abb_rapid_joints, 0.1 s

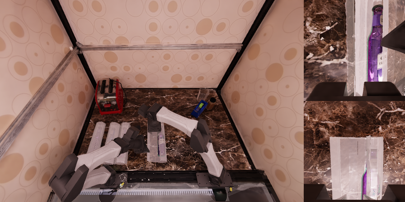R joints 53 127 117 -75 11 53, 251 38 91, 20 -5 -98, -1 -100 5, 32. L joints -36 68 26 -12 20 -48, 150 83 46, 24 -61 -75, 0 -78 63, 3. Camera -125 62 876, 64 -1 -77, -1 -100 0
T_ROB_R: MoveAbsJ [53.4,127.2,117.2,-75.3,10.8,53.1], vmax, fine, tool0;
T_ROB_R: g_MoveTo 31.5;
T_ROB_L: MoveAbsJ [-36.4,67.8,26.4,-12.1,20.3,-48.1], vmax, fine, tool0;
T_ROB_L: g_MoveTo 2.6;

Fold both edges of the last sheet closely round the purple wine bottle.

T_ROB_R: MoveAbsJ [54.1,126.4,121.9,-78.1,11.9,55.1], vmax, fine, tool0;
T_ROB_R: g_MoveTo 21.5;
T_ROB_L: MoveAbsJ [-35.8,68.3,24.9,-10.7,21.2,-46.8], vmax, fine, tool0;
T_ROB_L: g_MoveTo 0.0;
